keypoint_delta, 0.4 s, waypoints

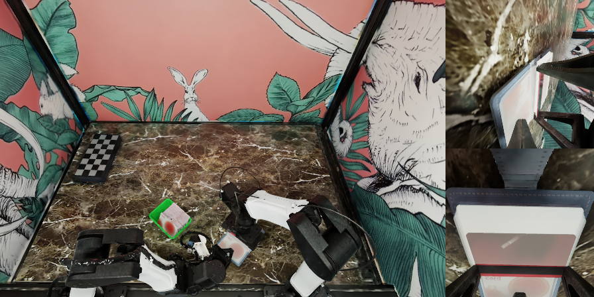R 70 859 310, -4 100 -6, 78 -1 -63, 85. L 31 863 263, 59 52 62, 35 -86 39, 0. Camera 881, 1 77 63, 100 -1 0

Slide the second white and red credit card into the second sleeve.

R500500501492500507505502496 L498502500499504498498504498
